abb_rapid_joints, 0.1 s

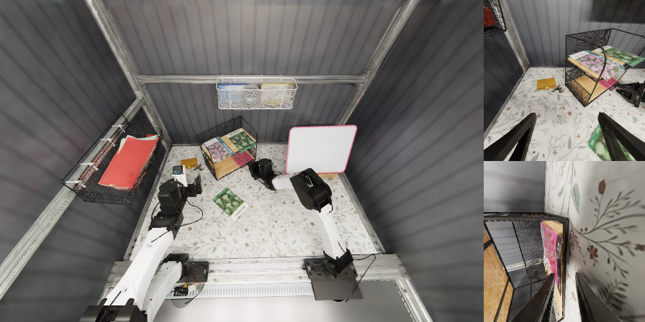R joints 28 138 81 33 -4 87, 537 6 22, 75 50 -43, -35 -25 -90, 28. L joints -1 52 28 6 -1 -1, 338 299 203, 94 -2 -33, -1 -100 2, 87. Camera -50 62 797, 63 -1 -78, -2 -100 -1
T_ROB_R: MoveAbsJ [28.1,138.2,81.2,32.7,-4.3,87.3], vmax, fine, tool0;
T_ROB_R: g_MoveTo 28.2;
T_ROB_L: MoveAbsJ [-1.0,52.3,28.0,5.6,-0.5,-0.7], vmax, fine, tool0;
T_ROB_L: g_MoveTo 87.3;

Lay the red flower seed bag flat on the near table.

T_ROB_R: MoveAbsJ [28.7,141.5,88.1,28.8,-3.0,87.9], vmax, fine, tool0;
T_ROB_R: g_MoveTo 27.4;
T_ROB_L: g_MoveTo 87.4;
